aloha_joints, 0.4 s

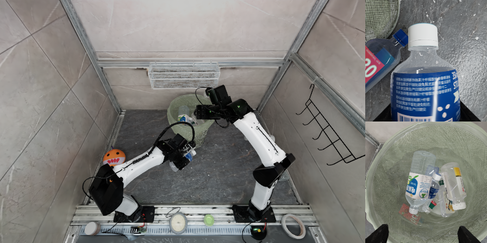R joints 34 107 126 -64 1 24, 403 -42 343, 59 38 -71, 26 -93 -28, 76. L joints -43 86 63 -43 5 11, 246 59 126, 23 -33 -91, -81 -58 1, 62. Camera -114 57 902, 64 0 -77, 0 -100 0
[-0.747, 1.500, 1.100, -0.759, 0.081, 0.192, 0.67, 0.588, 1.869, 2.207, -1.121, 0.009, 0.416, 0.82]

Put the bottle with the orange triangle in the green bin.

[-0.761, 1.411, 1.134, -0.749, 0.149, 0.159, 0.40, 0.522, 1.812, 2.138, -1.155, 0.101, 0.656, 1.00]
